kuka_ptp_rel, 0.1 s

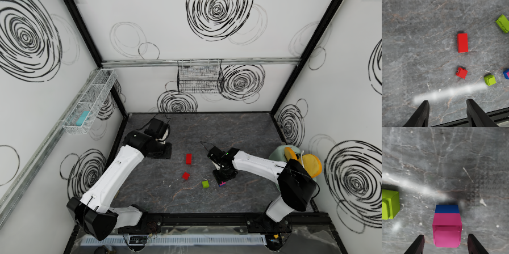R joints 45 94 61 -57 0 24, 196 -107 56, 0 1 -100, 36 -93 0, 49. L joints -26 75 81 -74 0 -21, 253 178 238, 34 -18 -92, -12 -98 15, 44. Camera -125 55 885, 64 0 -77, -1 -100 -1

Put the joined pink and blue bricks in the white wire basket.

R: PTP_REL {A1 -1.38, A2 -1.92, A3 0.72, A4 -1.22, A5 -0.15, A6 -0.74}
R: GRIP(50.7)
L: PTP_REL {A1 -2.40, A2 1.42, A3 -0.19, A4 0.59, A5 -0.11, A6 -3.42}
L: GRIP(44.2)
